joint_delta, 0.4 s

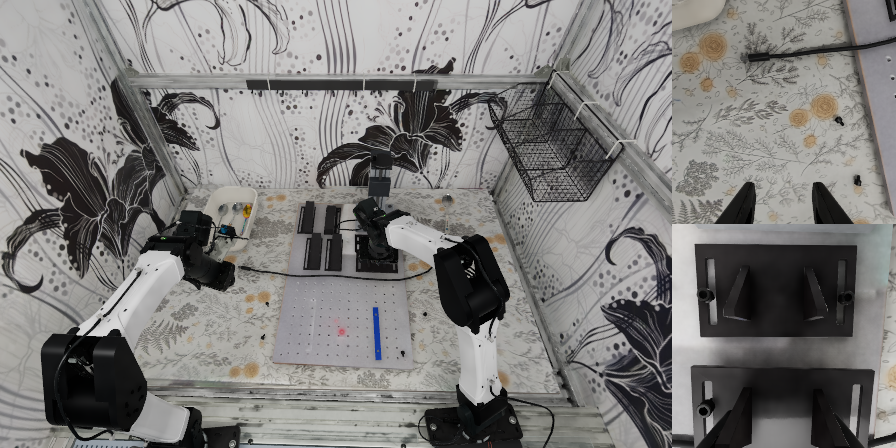R joints 23 117 87 -44 11 29, 425 -157 62, 34 -6 -94, -13 -99 2, 52. L joints -8 88 70 -54 6 14, 334 249 146, 32 -12 -94, -38 -93 -1, 38. Camera -128 -11 869, 65 -3 -76, -7 -100 -2

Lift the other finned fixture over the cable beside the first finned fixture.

R495509494541489493495 L500500500500500500501
